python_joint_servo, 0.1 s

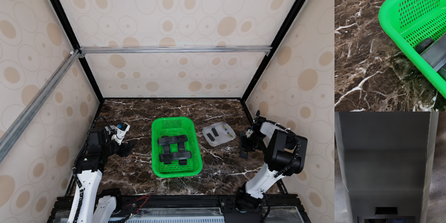R joints -23 103 64 -51 0 -4, 281 -424 34, -1 0 -100, -33 -94 0, 7. L joints 6 45 44 -41 31 26, 247 244 225, 69 -45 -57, -55 -83 -1, 74. Camera -129 65 881, 65 -1 -76, -1 -100 1
right.servo_j([-0.402, 1.794, 1.113, -0.894, 0.001, -0.064])
right.gripper.move(0.007)
left.servo_j([0.108, 0.780, 0.763, -0.717, 0.544, 0.454])
left.gripper.move(0.074)

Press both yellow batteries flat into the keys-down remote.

right.servo_j([-0.403, 1.873, 1.104, -0.893, 0.001, -0.074])
right.gripper.move(0.006)
